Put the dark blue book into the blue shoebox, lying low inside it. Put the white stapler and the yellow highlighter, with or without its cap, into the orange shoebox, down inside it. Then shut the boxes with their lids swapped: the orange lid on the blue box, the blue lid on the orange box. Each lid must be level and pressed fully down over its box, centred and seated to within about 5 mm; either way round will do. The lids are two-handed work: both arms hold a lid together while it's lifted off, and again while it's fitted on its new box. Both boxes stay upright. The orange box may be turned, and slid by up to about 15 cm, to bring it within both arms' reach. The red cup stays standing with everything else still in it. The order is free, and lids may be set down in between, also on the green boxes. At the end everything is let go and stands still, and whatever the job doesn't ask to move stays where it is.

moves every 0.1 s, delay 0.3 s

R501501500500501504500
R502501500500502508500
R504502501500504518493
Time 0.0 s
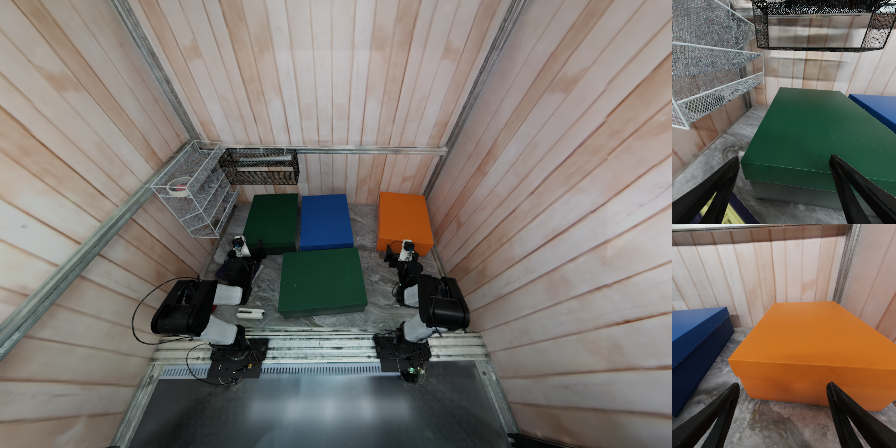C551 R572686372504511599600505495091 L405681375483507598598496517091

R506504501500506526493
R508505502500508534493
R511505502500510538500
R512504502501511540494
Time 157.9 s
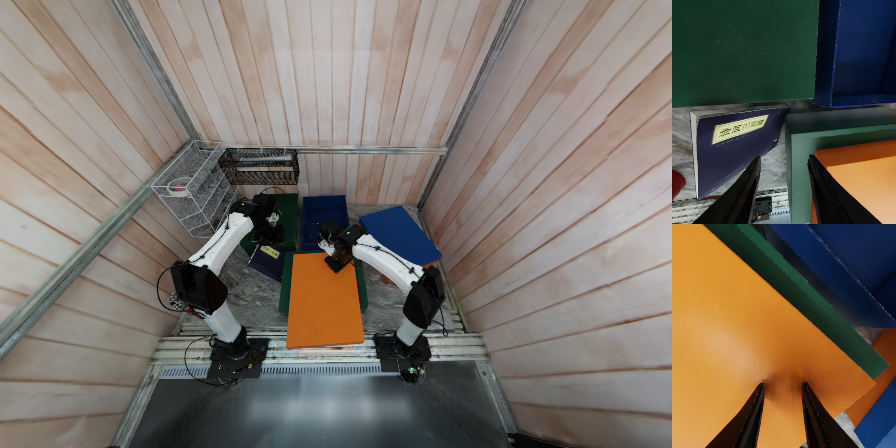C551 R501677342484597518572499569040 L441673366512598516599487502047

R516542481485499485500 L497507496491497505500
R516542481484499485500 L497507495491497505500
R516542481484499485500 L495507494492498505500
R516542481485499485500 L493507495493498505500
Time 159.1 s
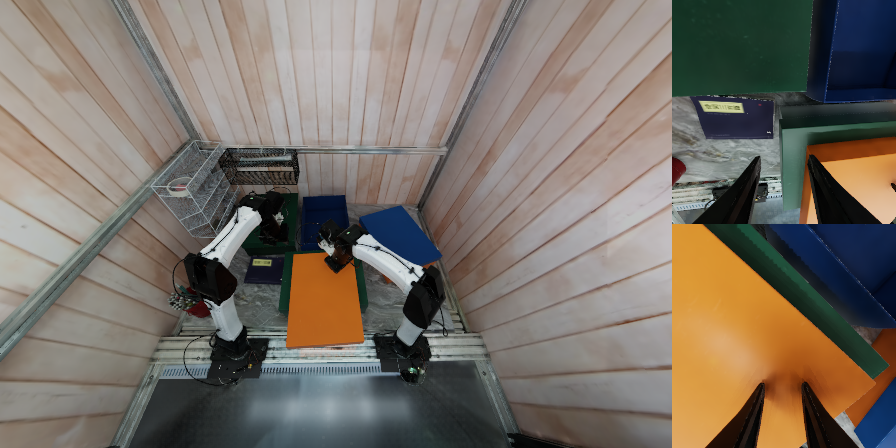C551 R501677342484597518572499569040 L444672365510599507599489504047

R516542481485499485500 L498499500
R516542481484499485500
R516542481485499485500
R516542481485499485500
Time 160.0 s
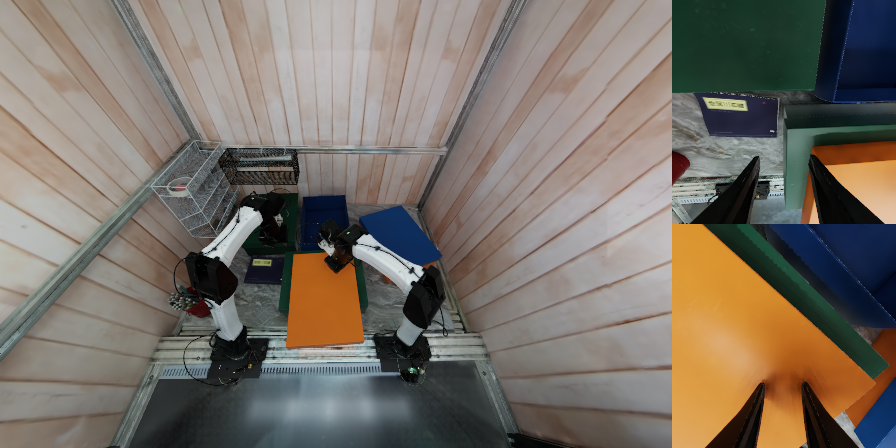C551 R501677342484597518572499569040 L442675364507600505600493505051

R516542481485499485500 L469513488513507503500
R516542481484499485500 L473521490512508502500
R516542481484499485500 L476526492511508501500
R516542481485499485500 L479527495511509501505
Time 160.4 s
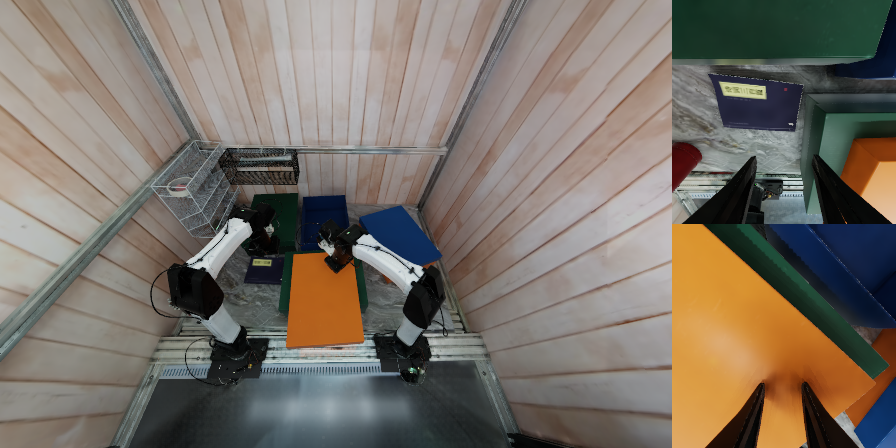C551 R501677342484597518572499569040 L430680354501600508600499504055

R516542481485499485500 L481528496512509500505
R516542481485499485500 L482527496512509500500
R516542481484499485500 L487531500511508499500
R516542481485499485500 L492531506510507499500
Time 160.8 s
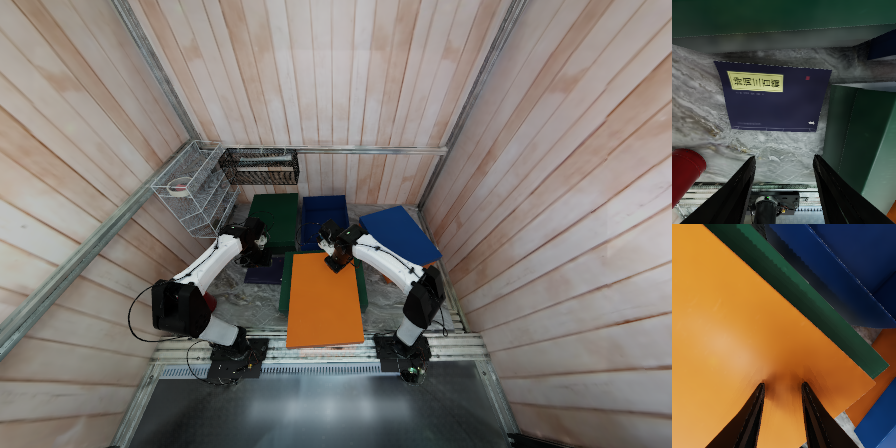C551 R501677342484597518572499569040 L423689348500599511600500500059

R516542481485499485500 L497530509509506499500
R516542481484499485500 L499525511508505499500
R516542481485499485500 L501521512508504498500
R516542481485499485500 L501518511506503498500
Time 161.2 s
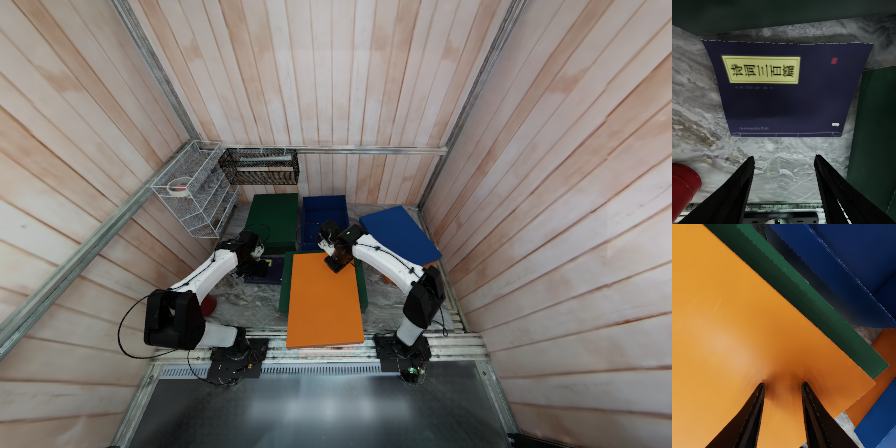C551 R501677342484597518572499569040 L417702343500599515600501495060

R516542481485499485500 L502517509505502498500
R516542481485499485500 L502515507503502499500
R516542481484499485500 L502512506503502499500
R516542481484499485500 L502511505503502499500
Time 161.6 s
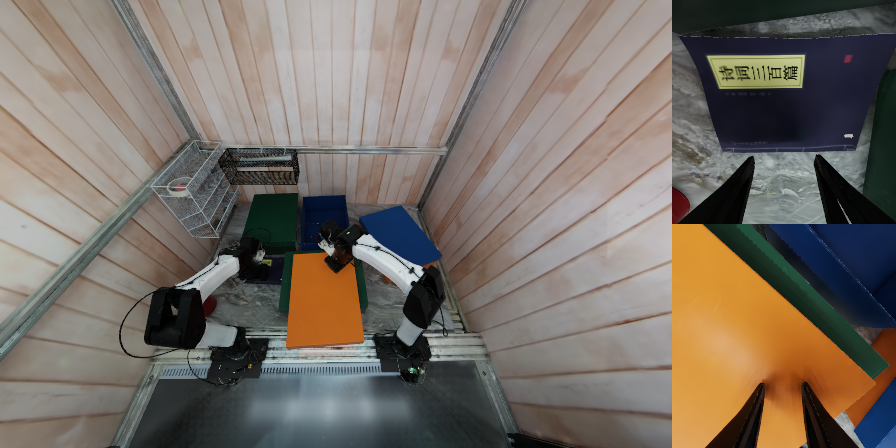C551 R501677342484597518572499569040 L417707345500598519600501494060

R516542481485499485500 L502512503502502499500
R516542481485499485500 L502513502502502499500
R516542481485499485500 L502511502
R516542481484499485500 L502509502502502499500
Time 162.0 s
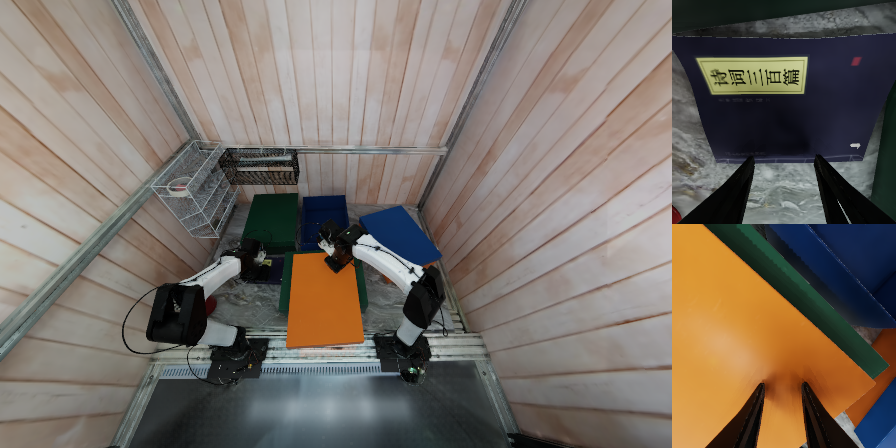C551 R501677342484597518572499569040 L417710346500598521600501494060

R516542481485499485500 L502506503502502499500
R516542481485499485500 L502505502
R516542481485499485500 L502505501
R516542481484499485500 L502505500
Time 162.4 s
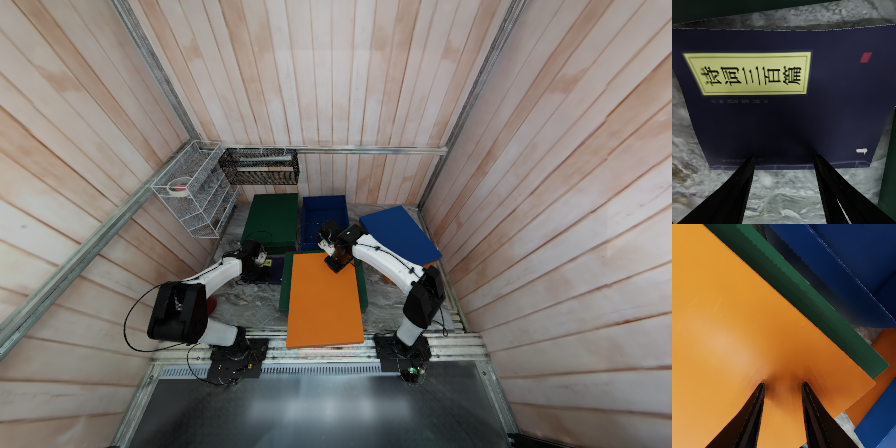C551 R501677342484597518572499569040 L417712346500598521600501494060

R516542481484499485500 L502505499
R516542481485499485500 L501504500
R516542481485499485500 L501502501
R516542481485499485500
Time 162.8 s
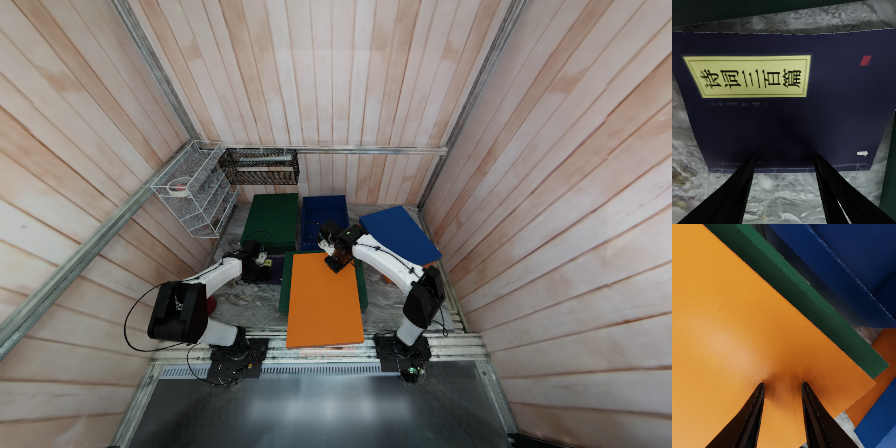C551 R501677342484597518572499569040 L417713346501598522600501494060

R516542481485499485500
R516542481485499485500
R516542481484499485500
R516542481484499485500 L500502499
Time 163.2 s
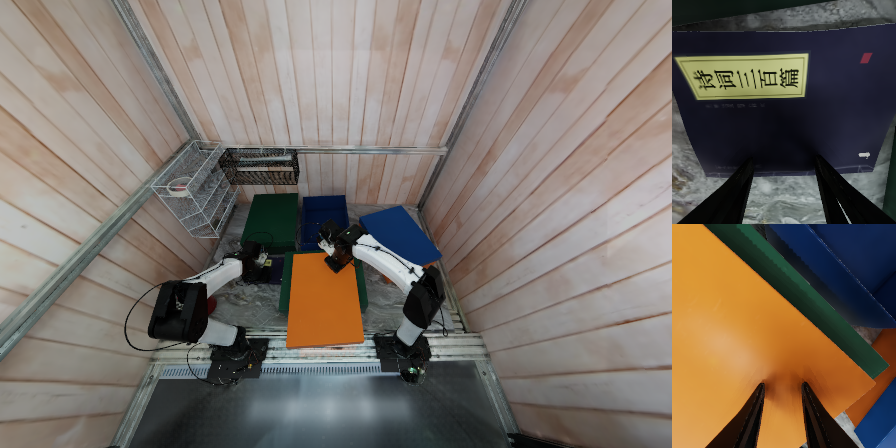C551 R501677342484597518572499569040 L417713346501597522600500492060

R516542481485499485500
R516542481485499485500
R516542481485499485500
R516542481485499485500 L500506500
R516542481484499485500 L500508500
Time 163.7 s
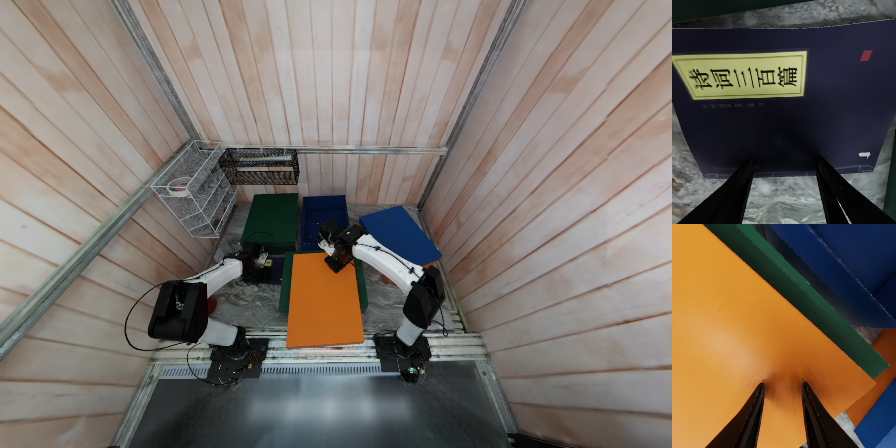C551 R501677342484597518572499569040 L418714346502598522600500492060

R516542481484499485500 L499508500
R516542481485499485500 L499508500
R516542481485499485500 L500507500
R516542481484499485500 L500506500
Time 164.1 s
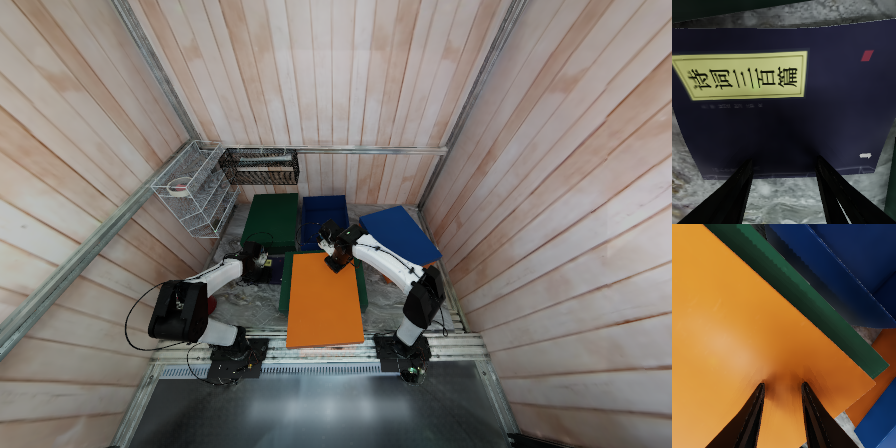C551 R501677342484597518572499569040 L418714346502597522600500492060

R516542481484499485500 L500505497
R516542482485499485500 L501504493
R516542481485499485500 L503504487499498500500
R516542481485499485500 L504503481499497500500
R516542481484499485500 L505504475497496500500
R516542481484499485500 L505504471496495500500
R516542481485499485500 L506503470496495500500
R516542481485499485500 L505503469496494500500
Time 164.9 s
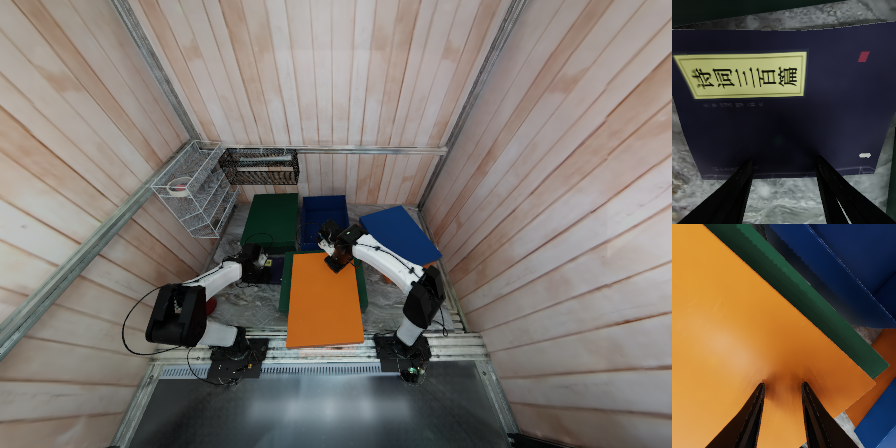C551 R501677342484597518572499569040 L418714345502597526600500493060

R516542481484499485500 L505504469496494500500
R516542481484499485500 L505503474498494500500
R516542481485499485500 L505502477499494500500
R516542481485499485500 L504502477498494501500
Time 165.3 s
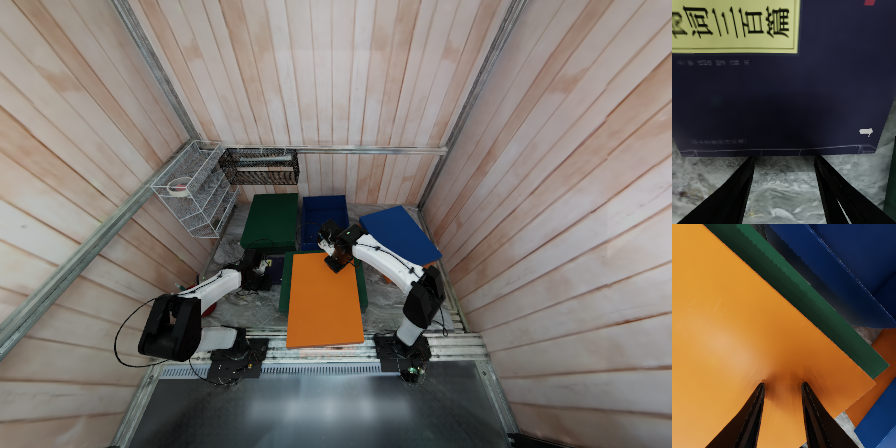C551 R501677342484597518572499569040 L420715337502597523600500495060

R516542481485499485500 L502503479497495501500
R516542481485499485500 L501504480497495501500
R516542481485499485500 L500505481497496501500
R516542481485499485500 L500506480496496501500
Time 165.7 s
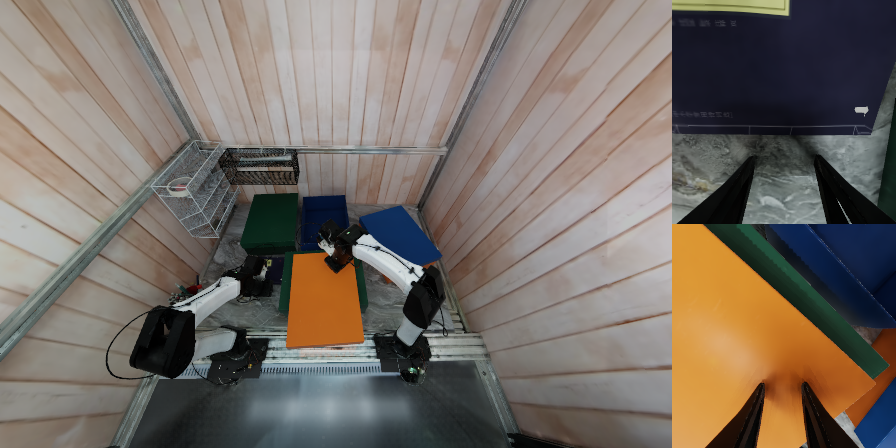C551 R501677342484597518572499569040 L422716333502597525600499498060

R516542481484499485500 L500506479496496501500
R516542481484499485500 L499508481495496501500
R516542481485499485500 L499508479494497501500
R516542481485499485500 L499509477494496501500
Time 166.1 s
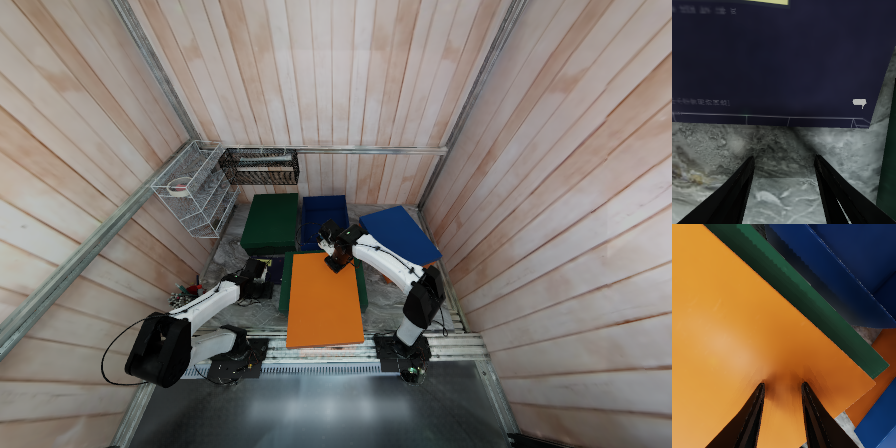C551 R501677342484597518572499569040 L422716331501596528600499500060

R516542481485499485500 L499509477493497501500
R516542481485499485500 L499509478492497501500
R516542481485499485500 L498509480492498501500
R516542481485499485500 L498509480492498501500
